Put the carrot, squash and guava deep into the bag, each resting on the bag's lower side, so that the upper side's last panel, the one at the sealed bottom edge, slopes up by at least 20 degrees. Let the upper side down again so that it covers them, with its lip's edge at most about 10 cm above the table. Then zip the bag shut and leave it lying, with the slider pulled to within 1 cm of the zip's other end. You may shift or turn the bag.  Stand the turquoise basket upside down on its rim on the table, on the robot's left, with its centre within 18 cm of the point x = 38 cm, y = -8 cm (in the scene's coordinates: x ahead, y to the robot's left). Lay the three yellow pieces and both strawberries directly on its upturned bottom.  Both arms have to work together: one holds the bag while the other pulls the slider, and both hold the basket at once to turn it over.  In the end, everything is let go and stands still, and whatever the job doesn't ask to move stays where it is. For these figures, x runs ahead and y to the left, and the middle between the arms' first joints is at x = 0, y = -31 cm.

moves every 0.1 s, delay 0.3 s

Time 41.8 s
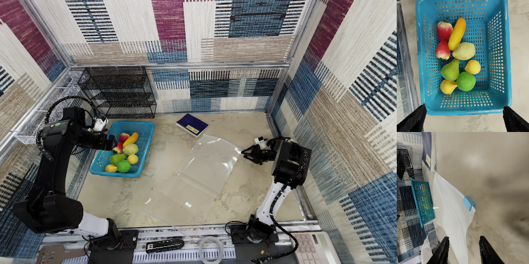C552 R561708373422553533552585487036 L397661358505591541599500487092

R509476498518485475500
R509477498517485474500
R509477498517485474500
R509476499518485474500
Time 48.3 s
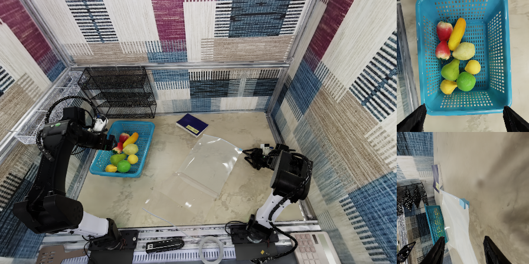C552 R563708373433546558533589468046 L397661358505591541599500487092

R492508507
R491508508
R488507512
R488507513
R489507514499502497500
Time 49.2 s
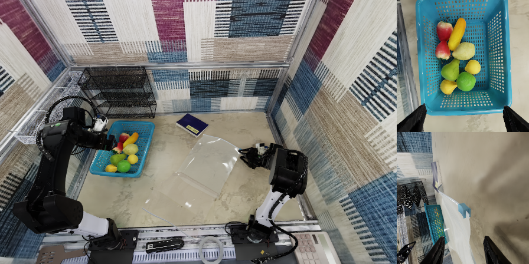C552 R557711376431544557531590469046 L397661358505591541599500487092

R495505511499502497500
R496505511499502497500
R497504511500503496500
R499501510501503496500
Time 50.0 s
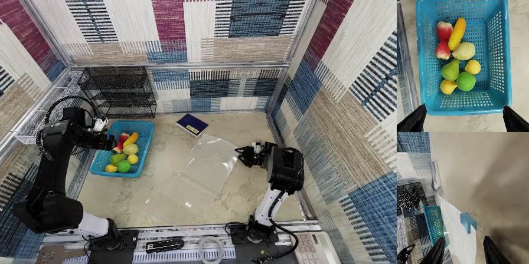C552 R554712379431545557531589468046 L397661358505591541599500487092

R502501506500502497488
R502501505500502497488
R501500505500501498488
R502499504
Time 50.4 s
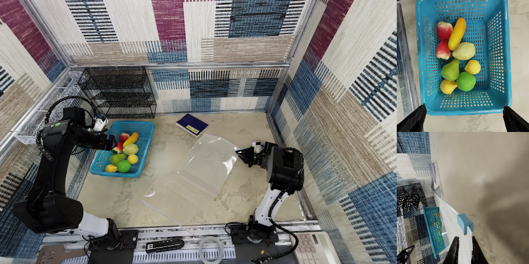C552 R554713379432546557532589467014 L397661358505591541599500487092

R502500503
hold
hold
R500496499500499501490
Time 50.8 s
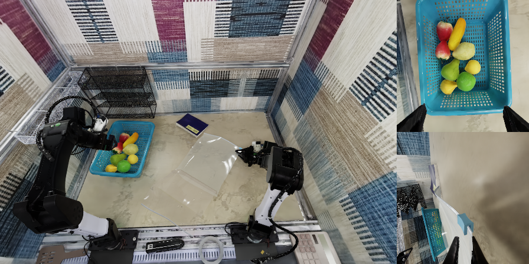C552 R554713380433546558533589468014 L397661358505591541599500487092

R500492498500499502490
R499487498501498503490
R499483497502497504490
R497484496502493504490
R496484496502490503490
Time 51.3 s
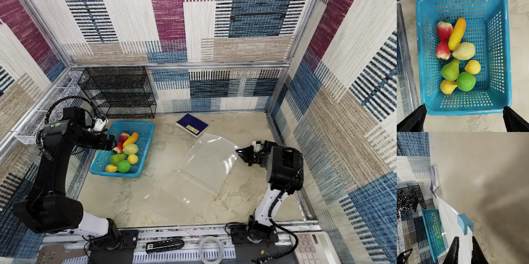C552 R554713381433547558533588467014 L397661358505591541599500487092

R497485495503487503490
R496489492502486503490
R495494488500485504490
R493498486499485505490
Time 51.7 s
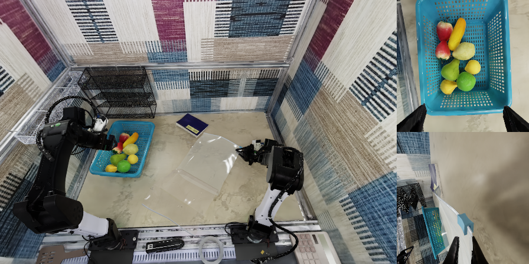C552 R555710382431547555535588469014 L397661358505591541599500487092

R493498485499485505490
R493497485499485505490
R493495485499485505490
R493494486499486506490
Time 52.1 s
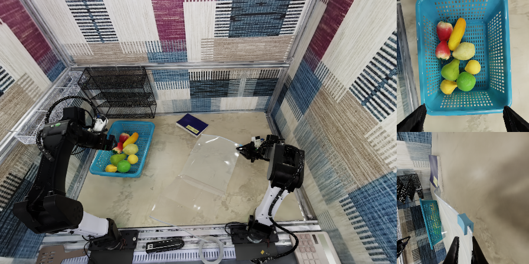C552 R555710382425548546540588474014 L397661358505591541599500487092

R493498485498489505490
R493501485498492504490
R494503486498495504490
R496503490499496502490
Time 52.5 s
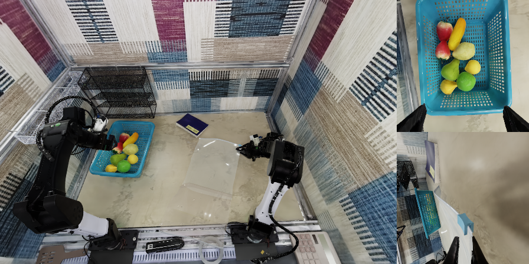C552 R554710381421549537545587479014 L397661358505591541599500487092

R497505493499497501490
R498508493498497499490
R498507493498497499490
R499506493
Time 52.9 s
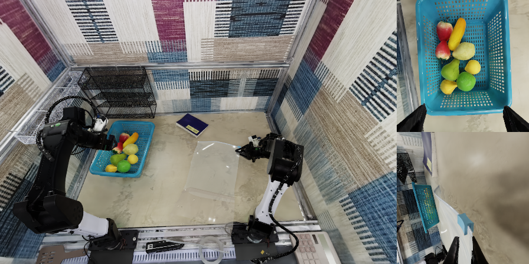C552 R554711379420549533545587479014 L397661358505591541599500487092

R499506493
R500506493
R500506493
R500506493
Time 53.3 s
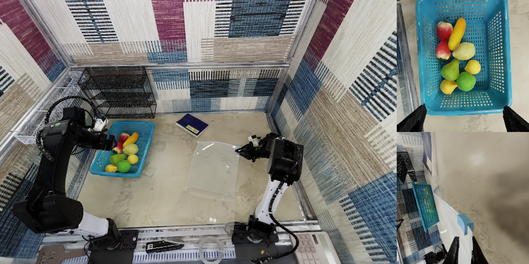C552 R554711380419549533545587480014 L397661358505591541599500487092

R500506494
R500505495
R500504497
R500504498
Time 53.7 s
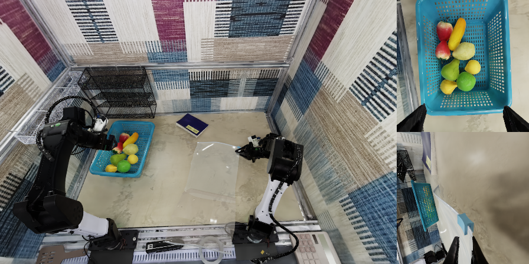C552 R553711379419549532545587481014 L397661358505591541599500487092

R500503498
R501503499
R501503499
R501503499
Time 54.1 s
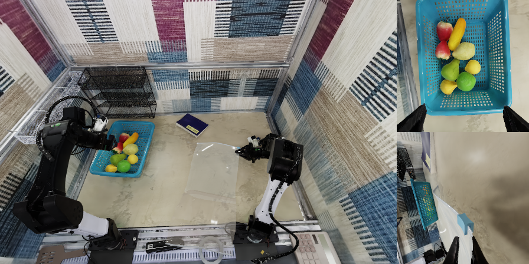C552 R553712378419549531546587481014 L397661358505591541599500487092

R501503499
R500502499
R500502499
R500502499
R501502499
R501502499
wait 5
R500501499500501500524
R500501499500501500524
R499498500500500501519
R497488506504500505500
R497488506504500505500
R497488507504500505500
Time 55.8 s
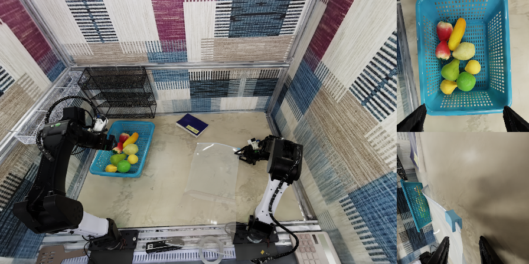C552 R554716376421555529550584477036 L397661358505591541599500487092

R506485503504500505500
R516482499504500504500
R524481494503499504500
R527483488502499504500
R516483487505494499500
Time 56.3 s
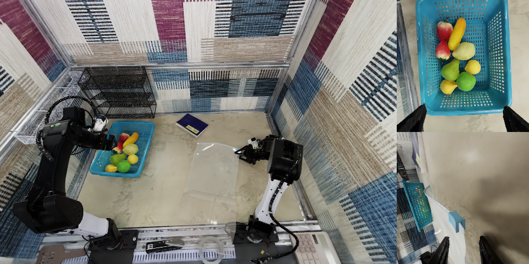C552 R555714378421554530549584478036 L397661358505591541599500487092

R504481488509490494500
R497478490512487489500
R498475492515486484500
R499470495517485481500
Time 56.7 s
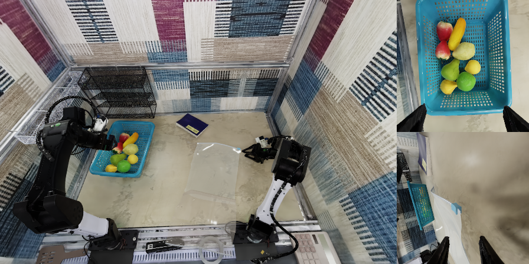C552 R564710376422553532550585482036 L397661358505591541599500487092

R501468496519484480500
R502470496518484479500
R502473494517485479500
R501474494517485479500
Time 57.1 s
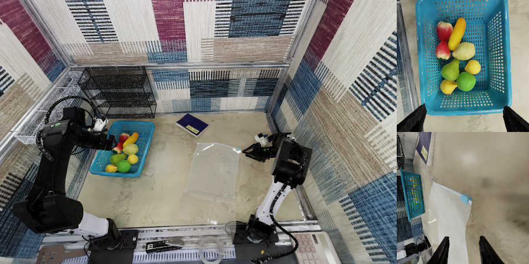C552 R564706375425559530561579497036 L397661358505591541599500487092

R501473495517485479500
R502473495517485479500
R503473495517485479500
R503473495518485479500
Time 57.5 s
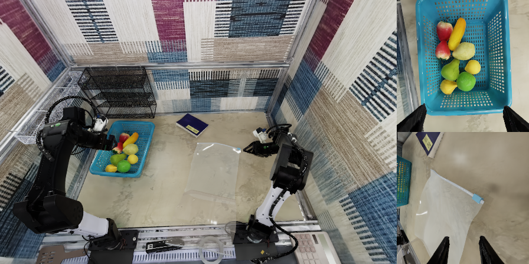C552 R564699374433568530574564521036 L397661358505591541599500487092

R503473496518485479500
R503473496518485479500
R503474496517485479500
R503474495517486479500
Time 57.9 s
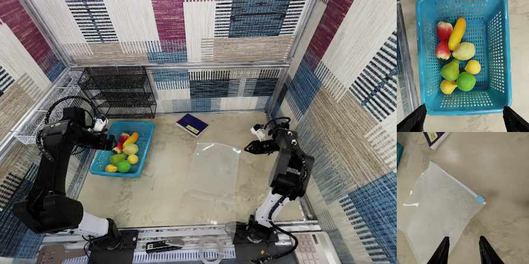C552 R564693373441574533580545540036 L397661358505591541599500487092

R503474495517486479500
R503479496513489484500
R503487497509493489500
R502493498505496494500
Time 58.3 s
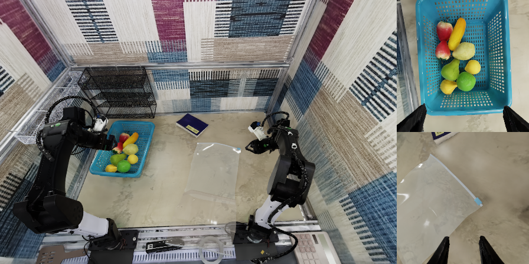C552 R565688372449578536579527555036 L397661358505591541599500487092

R501495498503498496500
R501494498503499497500
R501494498503499497500
R500494498502499498500
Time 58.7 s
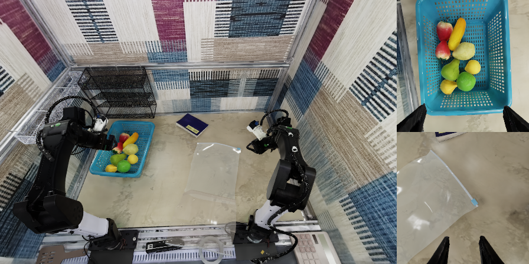C552 R565685372453579539577516562036 L397661358505591541599500487092

R500495498
R499498499
hold
hold
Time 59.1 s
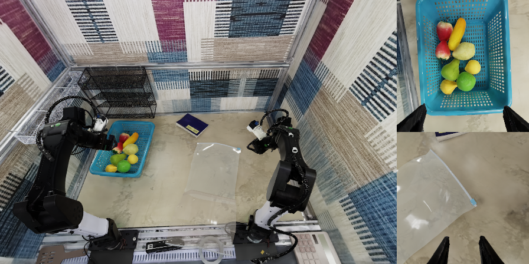C552 R565683372454579540577512563036 L397661358505591541599500487092

hold
L501510499494496500500
L503520498489492500500
L504529497484489500500
L505533496481487500500
L504533494480485501500
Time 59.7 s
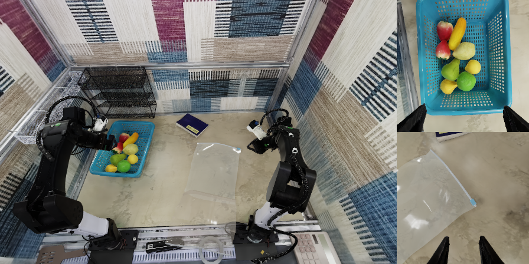C552 R565683372454579540577512563036 L397662358504592539600500490092

L502531492481484501500
L502530493482485502500
L502530493483486502500
L502521494487490501500
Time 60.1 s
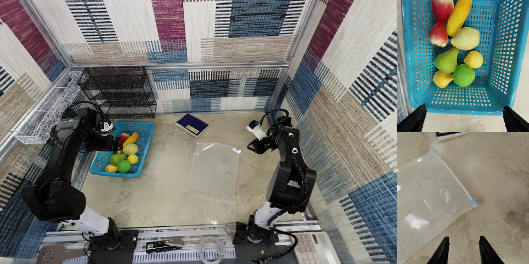C552 R565683372454580540576513563036 L398672357502597523600498500092

L501519494492493501495
L501517494495496501495
L501520494496498501500
L502519495497499501500
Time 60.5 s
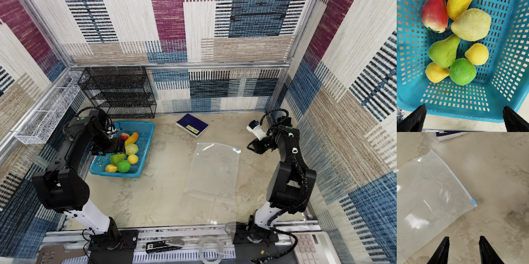C552 R565683372454580540576513563036 L399681357500600509599499513091

L502516497
L502513498
L502512498
L502511497
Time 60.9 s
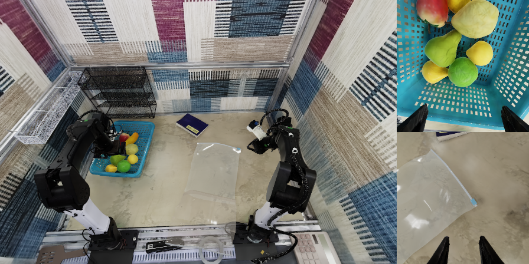C552 R565683372454580540576513563036 L399686356500600506599499514088

L502511496
L502509496
L502506496
L501503496
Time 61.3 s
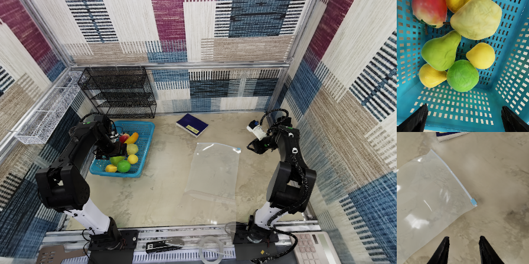C552 R565683372454580540576513563036 L399689356500600507599499515088

L502502495
L502502494
L502502494
L501502494
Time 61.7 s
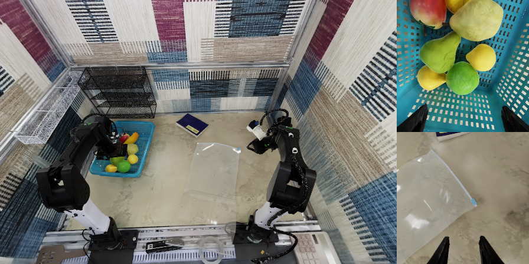C552 R565683372454580540576513563036 L399690357500600508599499515088

L500501495
L500500496
L500499497
L500499498
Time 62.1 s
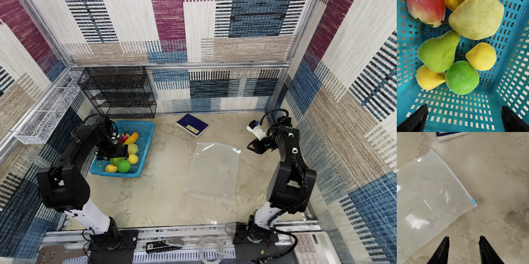C552 R565683372454580540577513563036 L400691356499600506599500514088

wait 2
L502513496500505500500
L503528493500511500500
L503529493501512500500
L502530502503513500500
L502527510506512500500
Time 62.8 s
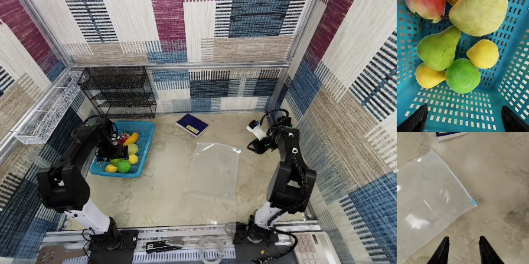C552 R565683372454580540577513563036 L400695353499600503599500513088

L502527511506511500500
L501519511505509500500
L501517512505507500500
L500517512504505499500
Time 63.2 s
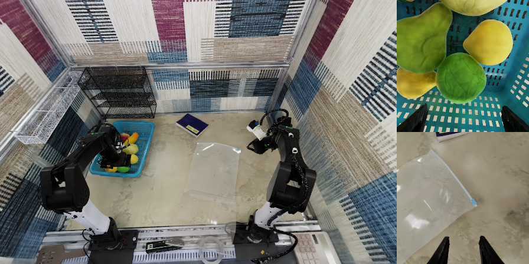C552 R565683372454580540577513563036 L401705350500600502600500503088

L501520508502504499500
L501519507501503499500
L500519506
L500519506
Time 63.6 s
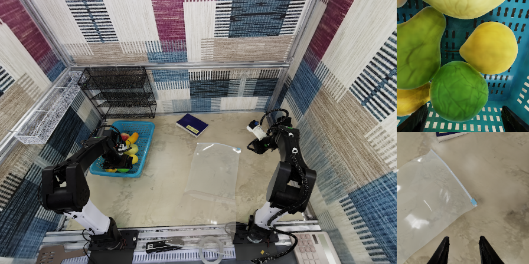C552 R565683372454580540577513563036 L401708351499600505600501500088

L501519505
L501519504
L500520503
L500517502
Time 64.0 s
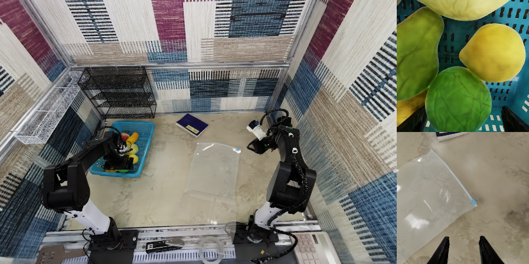C552 R565683372454580540577513563036 L401711352499600507600501499088

L500513503
L500509504
L500509503
L500509502
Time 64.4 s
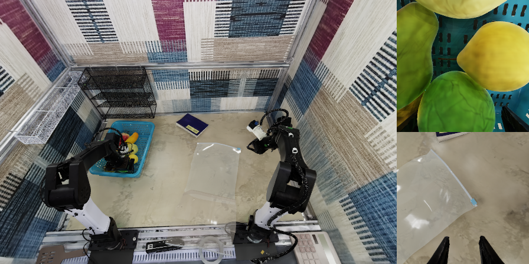C552 R565683372454580540577513563036 L401714352499600506600501499088

L500509502
L500508502
L500505501
hold
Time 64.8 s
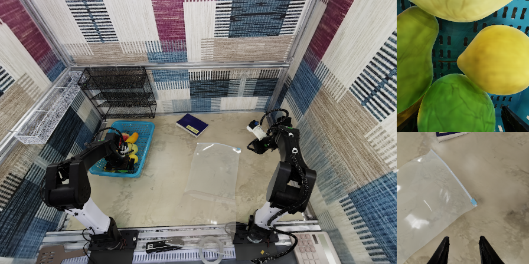C552 R565683372454580540577513563036 L401715352499600506600501498088

hold
hold
hold
hold
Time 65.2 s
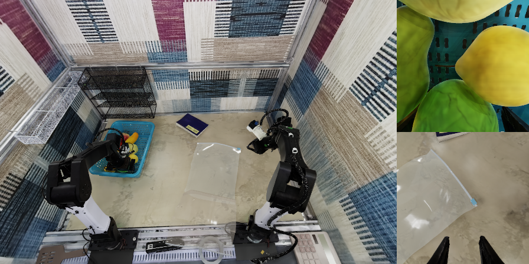C552 R565683372454580540577513563036 L401716353499600506600501497088

hold
L500500500500500500495
L500500500500500500495
L500500500500500500492
L500500500500500500492
L500500500500500500492
L500500500500500500492
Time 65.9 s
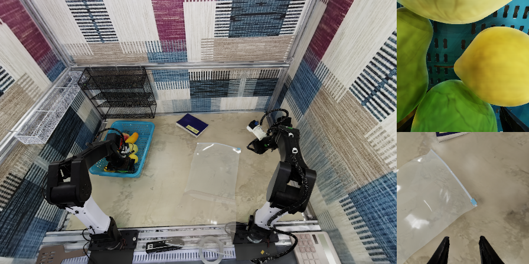C552 R565683372454580540577513563036 L401716353500600506600500497082

L500500500500500500492
L500500500500500500492
L500500500500500500492
L500500500500500500492
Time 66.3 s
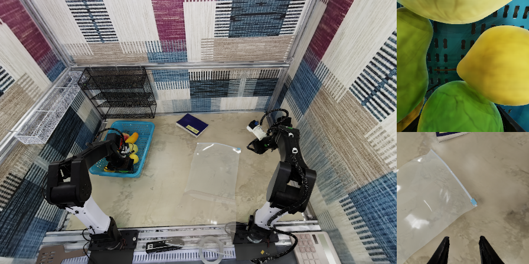C552 R565683372454580540577513563036 L401716353500600506600500497071

L500500500500500500492
L500500500500500500492
L500500500500500500495
L500500500500500500495
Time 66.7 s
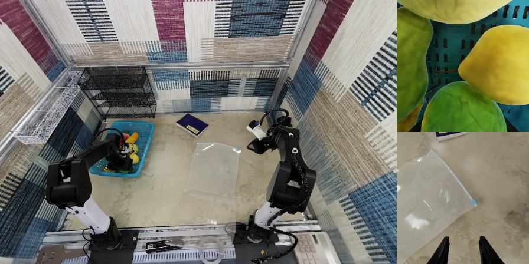C552 R565683372454580540577513563036 L401716353500600506600500497062

L500476502500500500506
L499452505
L499430510
L499417512504501500500
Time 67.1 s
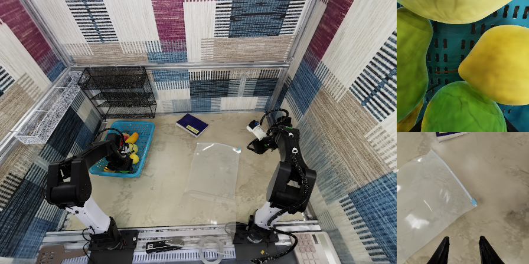C552 R565683372454580540577513563036 L401716353500600506600500497062

L502415504504502500500
L504416496502503500500
L523429488
L539441483500502499500
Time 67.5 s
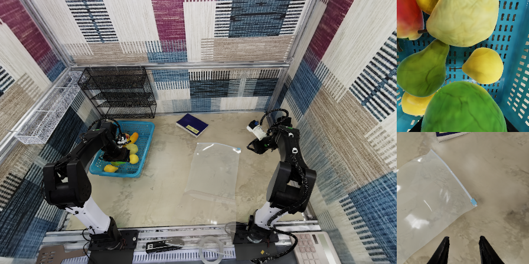C552 R565683372454580540577513563036 L400695360499599510600501496062

L550466476499502499500
L548480475500500499500
L541488479503497500500
L527492485503495500500
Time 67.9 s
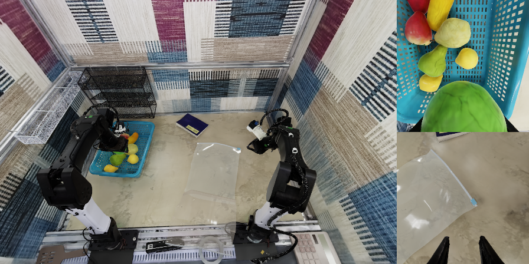C552 R565683372454580540577513563036 L411679358501599510599500490062

L528494488504495500500
L530494492505495500500
L536495490506495501500
L529493493506496500500
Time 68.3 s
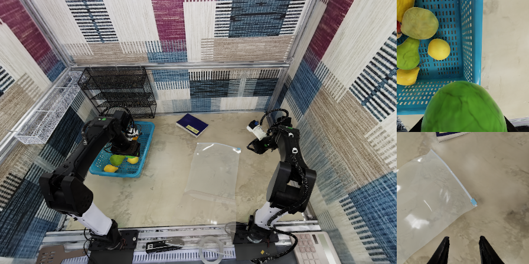C552 R565683372454580540577513563036 L424678353503600509599499487062

L528493494507495500500
L529493494507495500500
L534494493508495500500
L529493494507496500500
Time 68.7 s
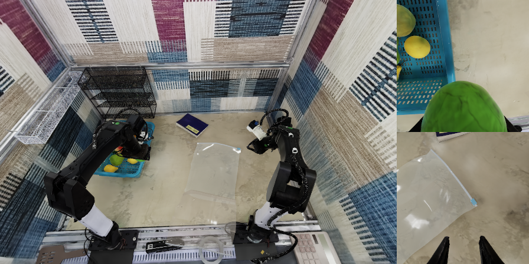C552 R565683372454580540577513563036 L435680349502600509599499486062

L528494495507495500500
L529495496507495500500
L535497495507495500500
L529498496506496500500
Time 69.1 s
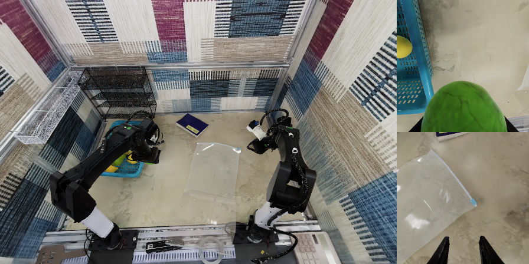C552 R565683372454580540577513563036 L447681346502599511599499485062

L530500498505495500500
L532500499505495500500
L538499499506496500500
L533496500506497499500
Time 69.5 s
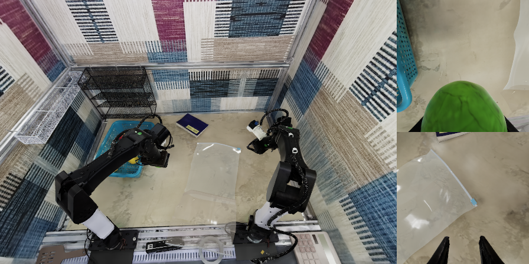C552 R565683372454580540577513563036 L457681342503599514599500484062

L533494501507496498500
L534494501507495498500
L540495500507495498500
L534495500506496498500
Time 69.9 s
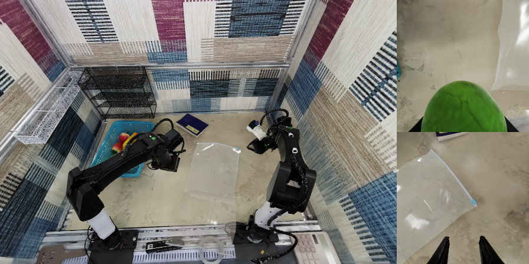C552 R565683372454580540577513563036 L469684339502599514598501483062

L533496500506496499500
L534495500507496499500
L540496498507496499500
L532496497506497499500
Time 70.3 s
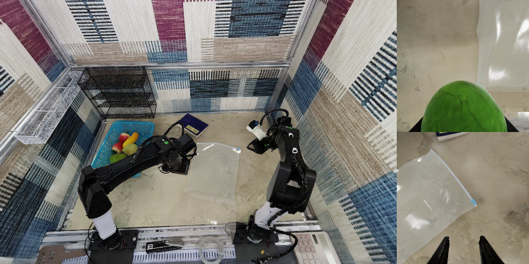C552 R565683372454580540577513563036 L479685337503599516598500482062

L531497497505497499500
L532496498506496500500
L539496497506497499500
L531497495505497500500
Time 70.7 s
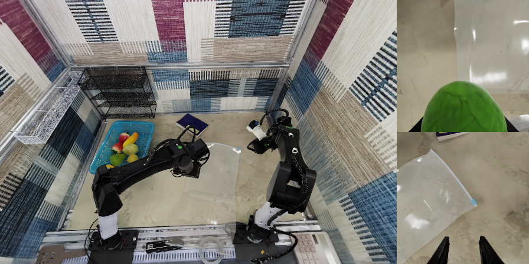C552 R565683372454580540577513563036 L492687334503598519598500481062

L529497494504497500500
L529496496505496501500
L537496496506497500500
L528498494505498501500
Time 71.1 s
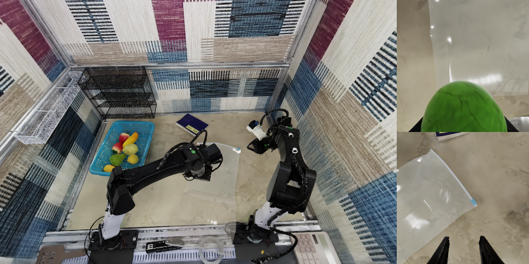C552 R565683372454580540577513563036 L504689332504598521598500480062

L525504493504498502500
L525506495504497502500
L531509496505497501500
L523507496505497501500
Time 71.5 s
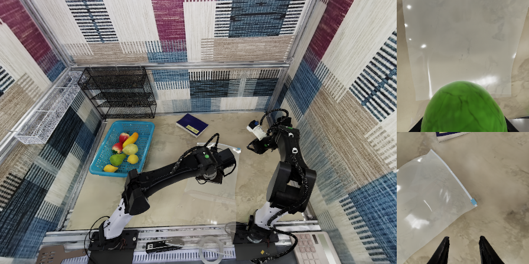C552 R565683372454580540577513563036 L515690330506597523598499479062

L512517497504498502500
L505524501504498503500
L507529506505498501500
L511519507506498498500
